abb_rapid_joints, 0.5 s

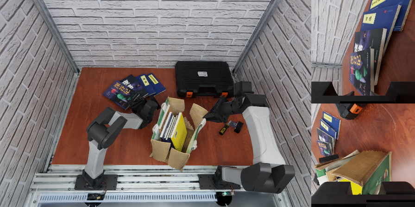R joints -5 76 77 -71 -29 35, 244 -220 232, 34 45 -83, -47 -68 -56, 11. L joints -39 119 60 20 -54 39, 426 160 58, 87 35 -36, -20 -42 -89, 32. Camera -118 25 928, 54 -1 -84, -1 -100 1
T_ROB_R: MoveAbsJ [-4.8,75.5,76.7,-71.4,-29.0,35.4], vmax, fine, tool0;
T_ROB_R: g_MoveTo 11.5;
T_ROB_L: MoveAbsJ [-38.8,118.9,60.2,20.4,-54.4,38.7], vmax, fine, tool0;
T_ROB_L: g_MoveTo 32.2;

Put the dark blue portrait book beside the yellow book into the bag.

T_ROB_R: g_MoveTo 0.0;
T_ROB_L: MoveAbsJ [-38.8,120.0,58.7,22.9,-54.8,38.9], vmax, fine, tool0;
T_ROB_L: g_MoveTo 31.9;
